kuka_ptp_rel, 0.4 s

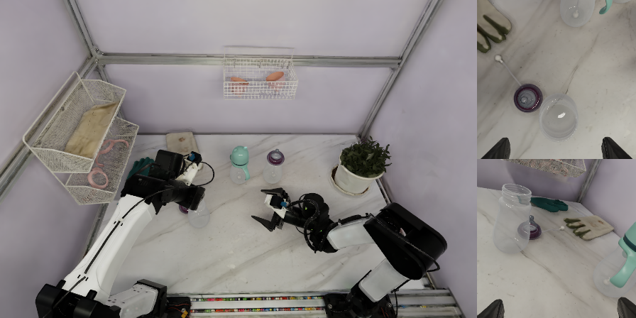R joints 33 93 24 58 -28 -24, 285 -17 128, 46 87 -18, 87 -39 32, 90. L joints -16 67 65 -54 6 10, 283 203 213, 51 -25 -82, -47 -88 -2, 71. Camera -143 82 870, 65 -3 -76, -2 -100 2

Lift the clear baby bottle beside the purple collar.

R: GRIP(90.5)
L: PTP_REL {A1 0.31, A2 -0.67, A3 -1.27, A4 -1.13, A5 0.36, A6 0.73}
L: GRIP(70.7)
